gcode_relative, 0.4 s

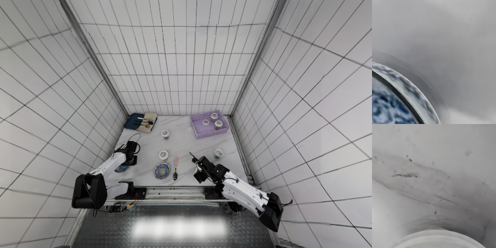R 125 -175 71, 30 29 -91, 71 -71 1, 89. L 195 363 54, 11 39 -91, 19 -91 -37, 33. Camera -127 -78 901, 64 0 -77, 0 -100 0

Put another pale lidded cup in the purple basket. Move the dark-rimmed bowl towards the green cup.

T1 G91 G1 X-0.1 Y0.2 Z-0.7 A-0.3 B0.2 C-0.1 S73.3
T2 G91 G1 X0.1 Y0.0 Z0.7 A0.1 B0.0 C-0.1 S16.3
